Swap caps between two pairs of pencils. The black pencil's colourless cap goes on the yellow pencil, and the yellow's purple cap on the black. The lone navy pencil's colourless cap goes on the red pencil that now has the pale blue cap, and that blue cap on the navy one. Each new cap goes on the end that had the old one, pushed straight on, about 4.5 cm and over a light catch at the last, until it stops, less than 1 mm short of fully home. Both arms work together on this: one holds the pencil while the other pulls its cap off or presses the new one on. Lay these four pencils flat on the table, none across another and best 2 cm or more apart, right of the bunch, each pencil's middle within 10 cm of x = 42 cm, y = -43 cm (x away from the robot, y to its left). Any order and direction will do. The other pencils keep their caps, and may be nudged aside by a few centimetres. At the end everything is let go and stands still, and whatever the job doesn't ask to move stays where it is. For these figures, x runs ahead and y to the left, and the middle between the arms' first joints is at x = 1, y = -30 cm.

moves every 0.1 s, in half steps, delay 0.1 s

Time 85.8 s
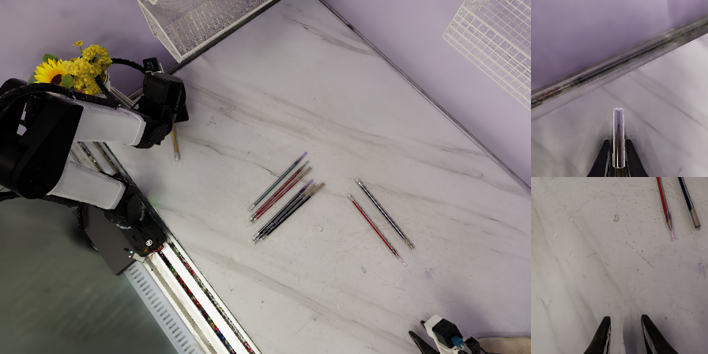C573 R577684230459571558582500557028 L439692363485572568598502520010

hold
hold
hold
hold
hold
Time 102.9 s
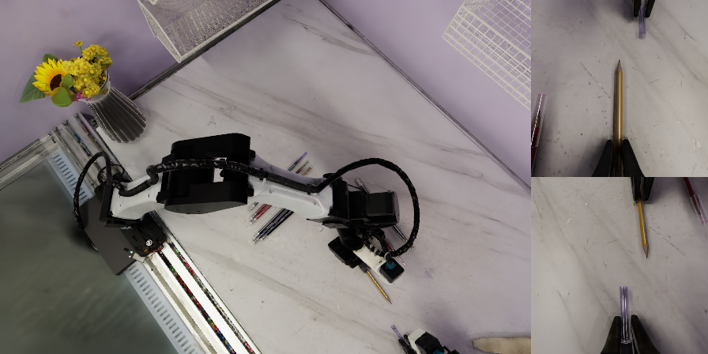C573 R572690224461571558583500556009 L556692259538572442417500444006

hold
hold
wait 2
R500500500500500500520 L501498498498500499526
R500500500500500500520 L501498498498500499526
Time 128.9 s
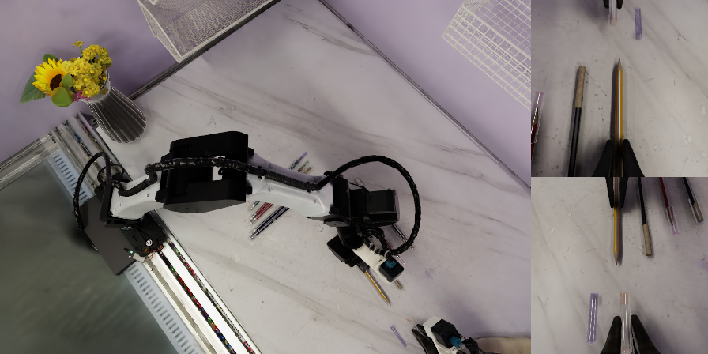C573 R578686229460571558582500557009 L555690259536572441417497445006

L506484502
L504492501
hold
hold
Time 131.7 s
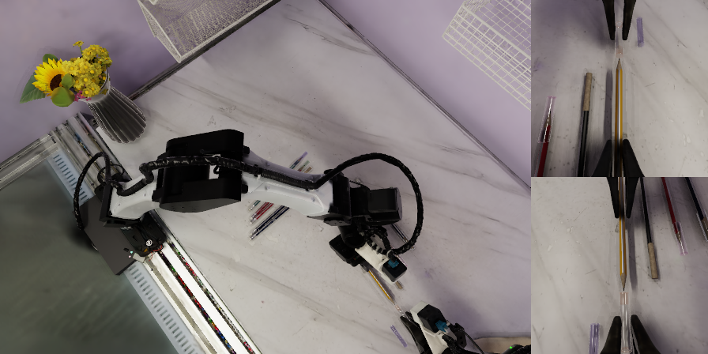C573 R573687235460571558582501557009 L556688260539572442417500444006

hold
R501502506502498501492
R498502509505498504492
R493502515506496505492
R491502521506496505492
R486504527505496504492 L496504499
R483504530505498504492 L497504500
R479504532503498505492 L496504499
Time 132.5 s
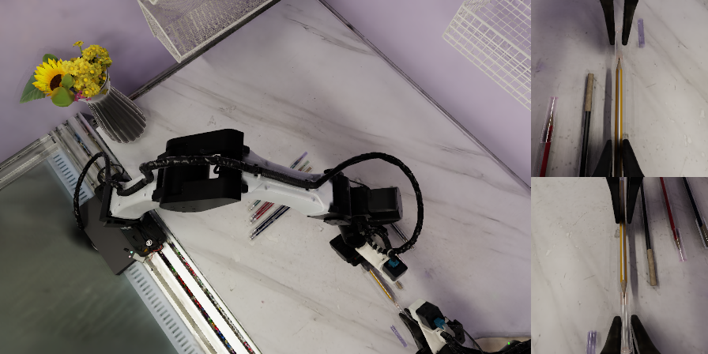C573 R572686237459570558582499558009 L556688260539571442417500444006

R474504533502498507492 L497504497
R472502531501500506492 L498502496
R473502530500502503492 L498502496
R475498531 L501500496
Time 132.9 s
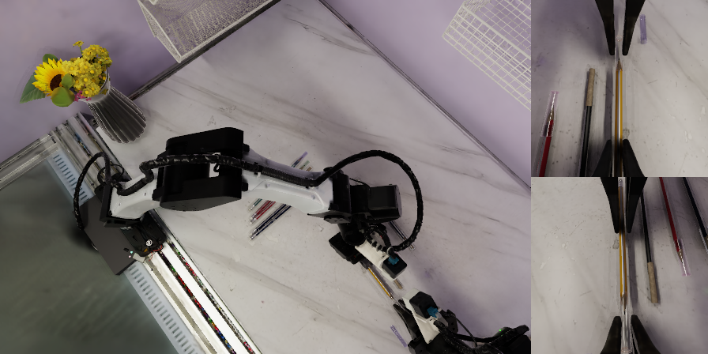C573 R570687242459570558582501558009 L556688261538572442418498443005

R479498529 L504498495
R487498520 L504498495
R489500514 L504500495
R490502512 L503504493
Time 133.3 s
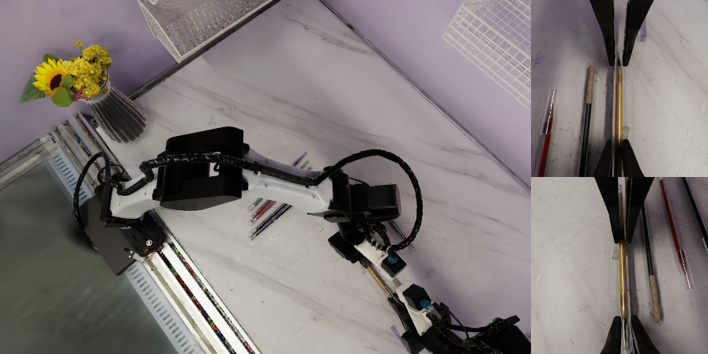C573 R568687244459570559582500557009 L556688261538572443418498443006

R491506508499500502492 L503508493
R495510503 L502512491
R494510501 L503512490
R497512497497500500492 L505514491
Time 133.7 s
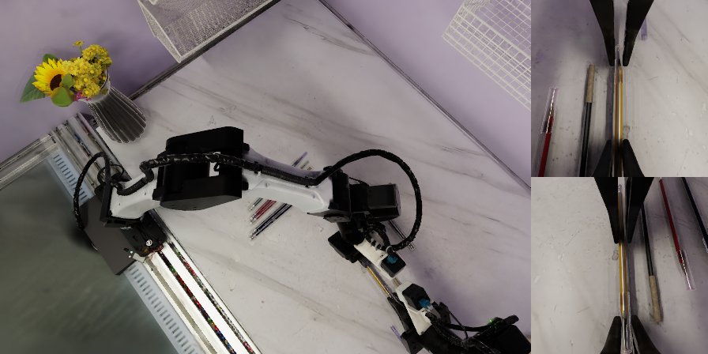C573 R568688244460570559582500557009 L555689262538573443418499443006

R499514494 L505518491
R499514494 L505516491
R499514494 L503516490
R498514493 L502516491
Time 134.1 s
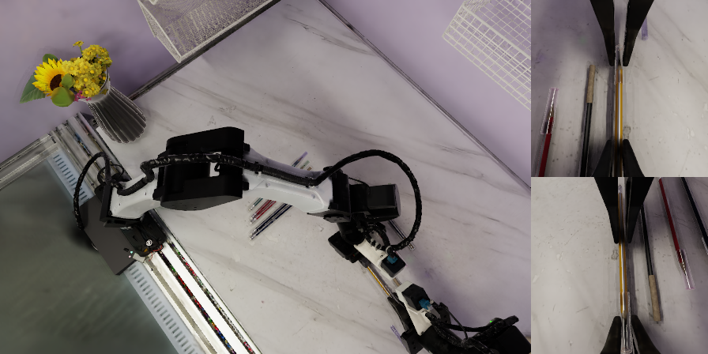C573 R568688244460570559582499557009 L556689262538572443418499443006

R498514493 L502516491
R497514495 L502516491
R497514495 L502516491
R497512495 L501514493
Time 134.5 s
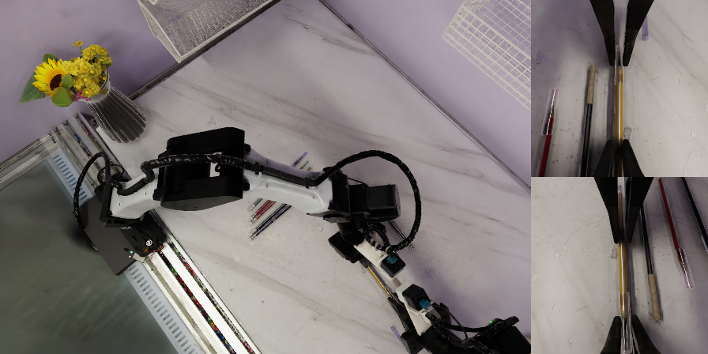C573 R568688244461570559583499556009 L556689261539572443417500444006

R495510496 L498510493
R494508498 L497508495
R496504499 L498504496
hold
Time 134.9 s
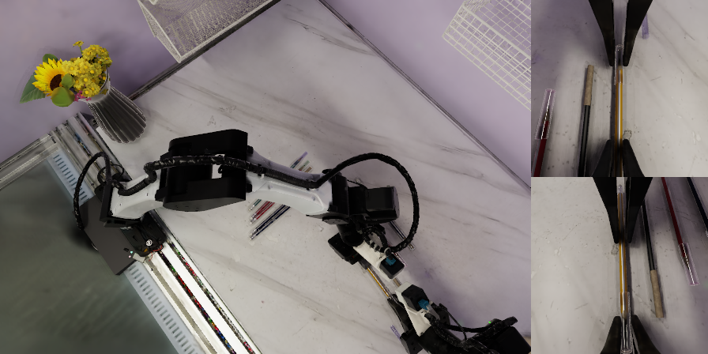C573 R568689244460571558583500556009 L556691261539572442417500444006

hold
hold
hold
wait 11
R500498503500500500520 L502498501500498500526
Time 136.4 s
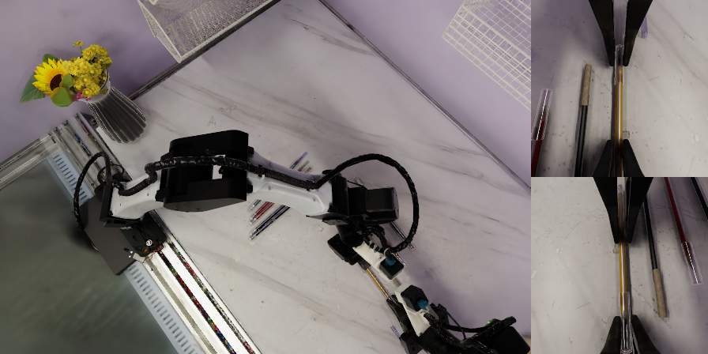C573 R568690243460571558583501556009 L556691261538572442417499444006

R500498503500500500520 L502498501500498500526
R500498503498500499516 L500500503502498501518
R508498499 L501504518503494503500
R510500498 L500506526505494504500
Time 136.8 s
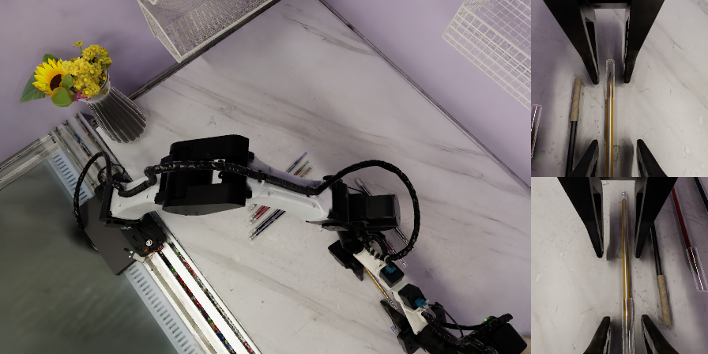C573 R566690244458571557582502558028 L556690256538570439416499446030

R510500498 L501506524505494504500
R508476496 L500478523506494502500
R507450498 L499452517506496502500
R507436498 L500436510
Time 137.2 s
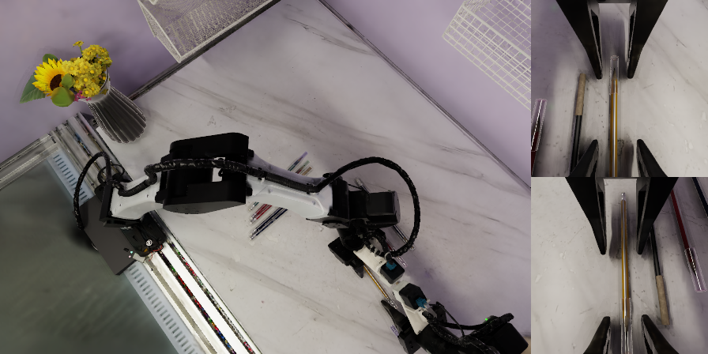C573 R567689244458570557582502558028 L556690258538571440416498445030

R505430497 L501420506
R504444483 L501422508
R501462470 L500434510
R504478447498502499500 L501454521
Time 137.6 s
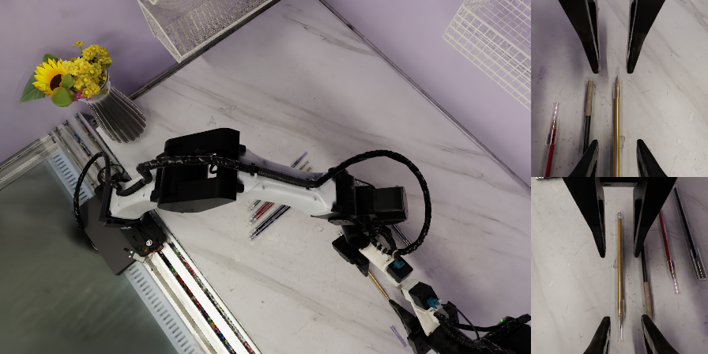C573 R568680244459570558582501557028 L557683259538571441417498445030

R508484432 L503470531
R510498418501500496500 L509478543
R501512409 L512484548
R493516425 L508494538
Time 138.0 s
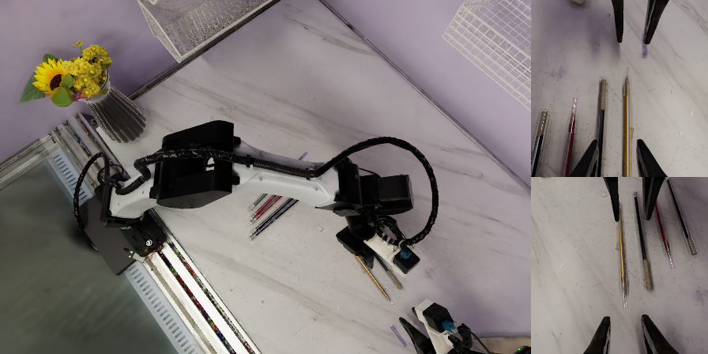C573 R572679235461570560584501554028 L559679264540572442418499443030

R490528443497494497500 L500522526
R489540456497492497500 L493546515499506504500
R485538467496494499500 L491546505498506506500
R489538476496494499500 L492548501499506504500
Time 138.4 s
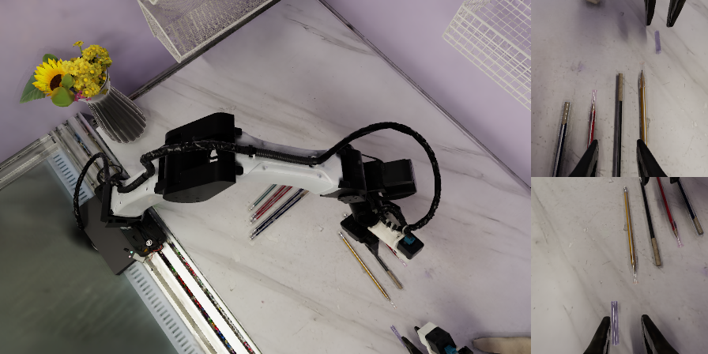C573 R572682227461569561584500554028 L561679269541572443418500442030

R493532484495496496500 L493544499
R494530488495496496500 L494542498
R493532489 L493544497
R493532489 L491542495
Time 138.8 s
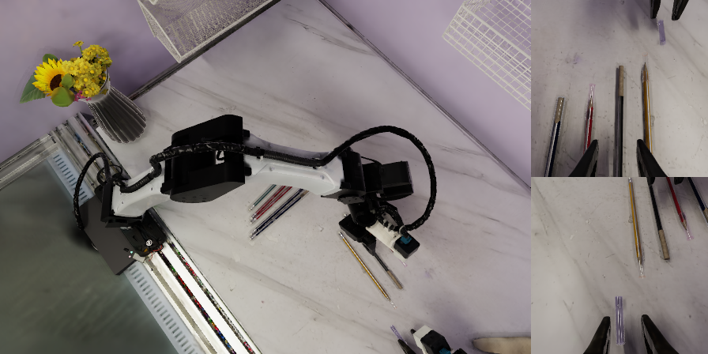C573 R572685226461570560584500555028 L561684269540572443418500443030

R493528489 L491536498
R493526489 L491532498
R493526489 L491534498
R492526488 L490532497
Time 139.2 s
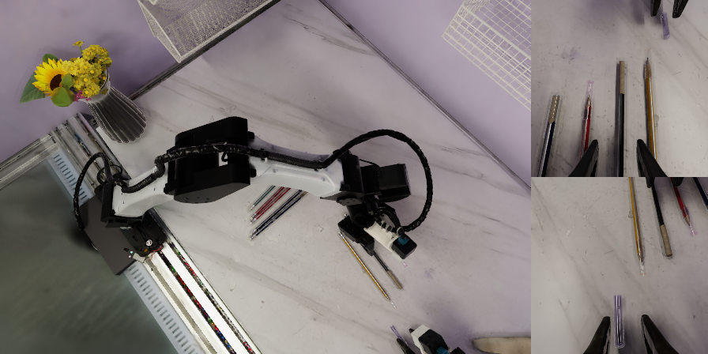C573 R572687226461570560584500555028 L561687269540572443418500443030

R492522488 L490534497
R492518488 L488534496
R492514488 L490530497
R492514488 L487526497
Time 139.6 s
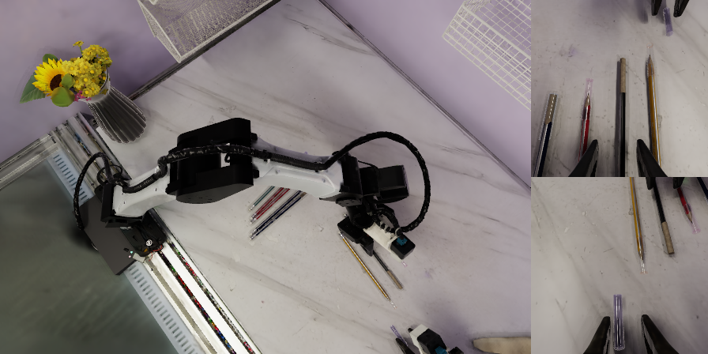C573 R572688226461570560584500555028 L561689269540572443418500443030

R490514490 L487524497
R492512491 L487522497
R497508495 L488520496
R500504497 L490518497
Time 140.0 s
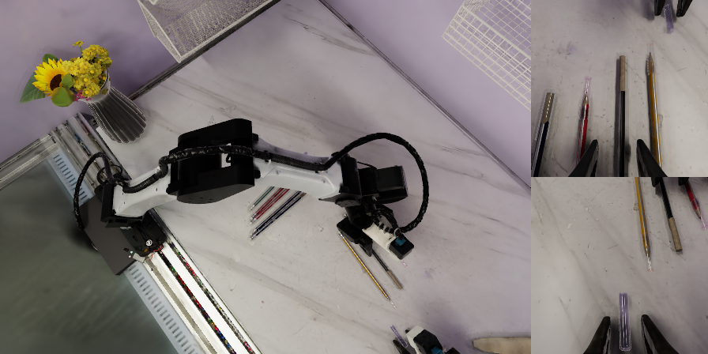C573 R571689225461571559583500555028 L561690269540572443418500443030

L490518497
L493512499
L496506499
hold
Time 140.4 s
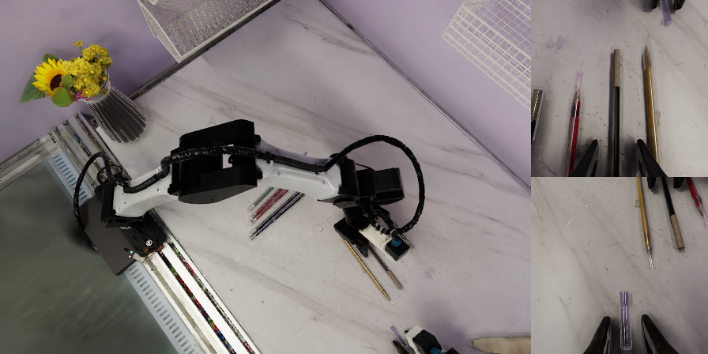C573 R571690225461571558583500556028 L560692269538572442417499444030

hold
hold
R499500502502500501472 L500500500500500500470
R499500502502500501472 L500500500500500500470
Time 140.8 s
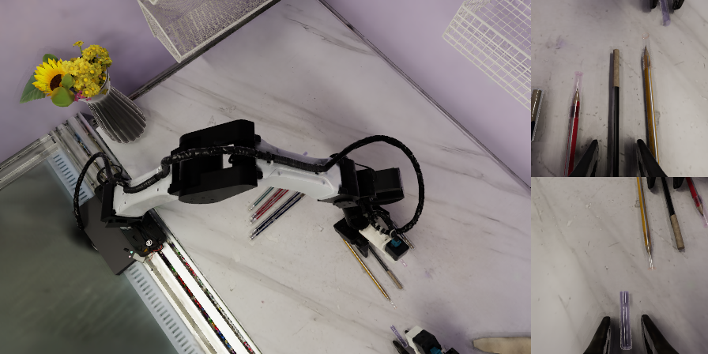C573 R571690224461571558583500556020 L560692269538572442417499444021

R499500502502500501489 L500500500500500500489
R499500502500500500492
R500488503500500500492 L502484504
R499476502500500500492 L502468507
